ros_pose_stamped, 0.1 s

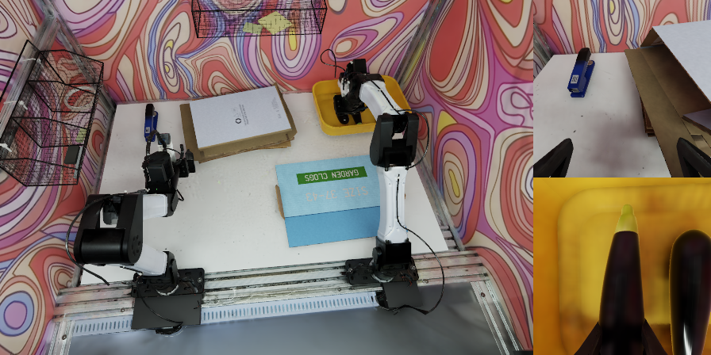R 575 -286 58, 39 6 -92, 8 -100 -3, 29. L 381 305 111, 92 8 -38, 6 -100 -5, 90. Camera -189 39 918, 50 -3 -87, -6 -100 0
right_pose: {position: {x: 0.5746, y: -0.2862, z: 0.0580}, orientation: {x: -0.979, y: -0.034, z: -0.200, w: 0.021}}
right_gripper: {position: 0.0291}
left_pose: {position: {x: 0.3806, y: 0.3054, z: 0.1108}, orientation: {x: -0.831, y: -0.014, z: -0.554, w: 0.037}}
left_gripper: {position: 0.0900}

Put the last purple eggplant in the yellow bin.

right_pose: {position: {x: 0.5806, y: -0.2968, z: 0.0408}, orientation: {x: -0.979, y: -0.024, z: -0.204, w: 0.006}}
right_gripper: {position: 0.0242}
left_pose: {position: {x: 0.3806, y: 0.3055, z: 0.1109}, orientation: {x: -0.831, y: -0.014, z: -0.554, w: 0.037}}
